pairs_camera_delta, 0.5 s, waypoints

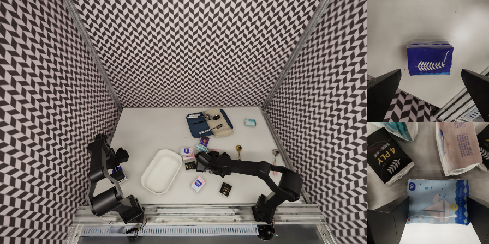R 168 267 884, 6 25 97, 99 9 -9, 63. L -360 261 803, -6 67 74, 56 64 -53, 79. Camera 878, -1 -63 -78

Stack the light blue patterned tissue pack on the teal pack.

R: position x=-1 y=-45 z=-50 rotation rx=+0.0 ry=+0.0 rz=+0.2 grip=-1 | L: position x=+0 y=+0 z=+0 rotation rx=-0.1 ry=+0.0 rz=+0.0 grip=+1
